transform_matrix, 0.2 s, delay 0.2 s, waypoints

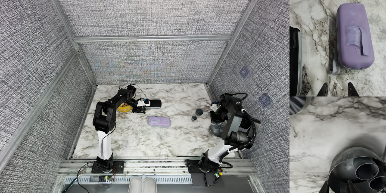R 270 -433 88, -1 -1 -100, -9 -100 1, 23. L 363 70 98, -11 -68 -72, -99 13 3, 26. Camera -144 50 885, 64 2 -77, 0 -100 -2
right matrix: 0.996 -0.088 -0.005 0.270 -0.088 -0.996 -0.013 -0.433 -0.004 0.013 -1.000 0.088; gripper: 0.023
left matrix: -0.077 -0.991 -0.111 0.363 -0.720 0.132 -0.681 0.070 0.689 0.027 -0.724 0.098; gripper: 0.026

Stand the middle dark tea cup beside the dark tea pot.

right matrix: 0.995 0.098 0.011 0.262 0.098 -0.994 -0.044 -0.450 0.007 0.045 -0.999 0.093
left matrix: -0.081 -0.991 -0.103 0.363 -0.722 0.129 -0.680 0.071 0.687 0.020 -0.726 0.098
